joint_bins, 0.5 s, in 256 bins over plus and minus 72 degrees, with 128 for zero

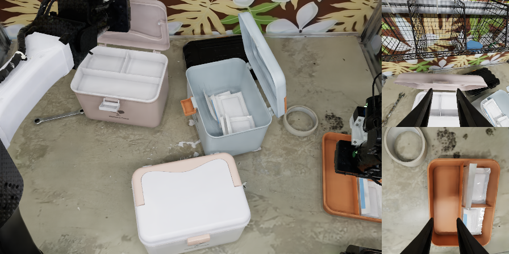R joints -12 71 41 -42 0 1, 244 -350 75, 28 -7 -96, -21 -98 0, 43. L joints -18 104 95 -17 -7 -6, 530 155 300, 88 -16 -45, -17 -99 2, 44. Camera -98 16 789, 54 -2 -84, -3 -100 0

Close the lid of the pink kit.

128 128 128 128 128 128 115 130 130 126 138 129 132 116
